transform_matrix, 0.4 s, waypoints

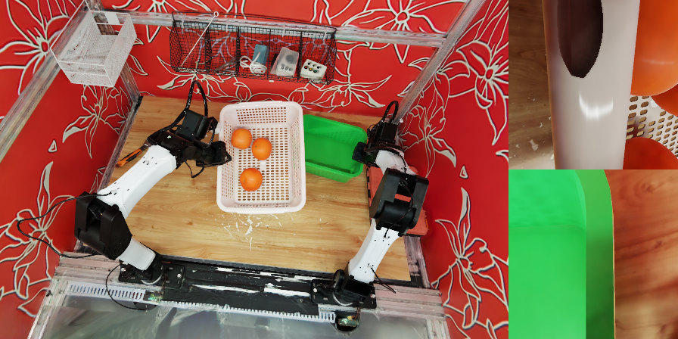R 498 -386 63, 53 4 -85, -22 -96 -18, 7. L 337 102 202, 37 -52 -77, -8 -84 53, 9. Camera -154 -16 971, 51 3 -86, 10 -100 2
right matrix: 0.820 -0.217 0.530 0.498 -0.277 -0.960 0.036 -0.386 0.501 -0.176 -0.847 0.063; gripper: 0.007
left matrix: 0.925 -0.080 0.371 0.337 0.137 -0.842 -0.522 0.102 0.354 0.534 -0.768 0.202; gripper: 0.009

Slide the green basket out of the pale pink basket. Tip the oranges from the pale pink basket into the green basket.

right matrix: 0.772 -0.166 0.613 0.444 -0.251 -0.966 0.054 -0.351 0.584 -0.196 -0.788 0.093; gripper: 0.000
left matrix: 0.781 -0.244 0.575 0.378 0.108 -0.853 -0.510 0.096 0.616 0.460 -0.640 0.292; gripper: 0.000
